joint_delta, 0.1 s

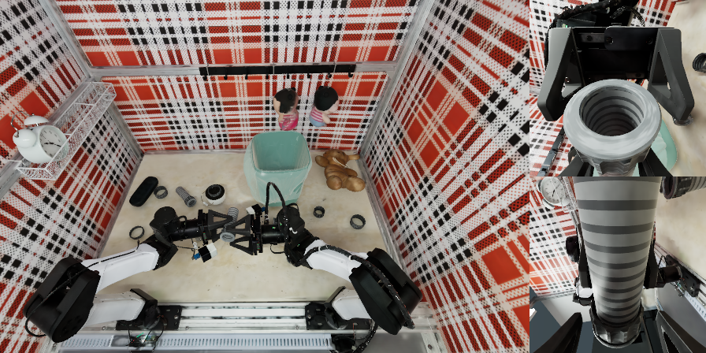R joints 41 76 29 43 -52 98, 180 22 224, -5 100 -4, -19 -5 -98, 72. L joints -27 73 23 49 54 80, 229 36 215, 17 -99 -2, -19 -2 -98, 35. Camera -129 -86 890, 63 1 -78, 0 -100 -2

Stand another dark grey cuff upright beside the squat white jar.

R521521518507541499496 L500500500500500500465
